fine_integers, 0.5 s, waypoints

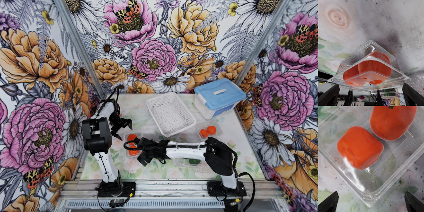R 187 159 63, 29 43 -86, 84 -55 1, 94. L 303 288 97, -25 -36 -90, 83 -55 -1, 94. Camera -120 74 891, 64 0 -77, 0 -100 0
18711,15930,6338,-24673,-13403,-6945,9380,30258,28762,9677,25329,13608,-5972,9380

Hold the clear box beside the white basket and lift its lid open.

19928,18063,5171,-24556,-13326,-7083,9380,29491,27570,7790,25270,13643,-5759,9380
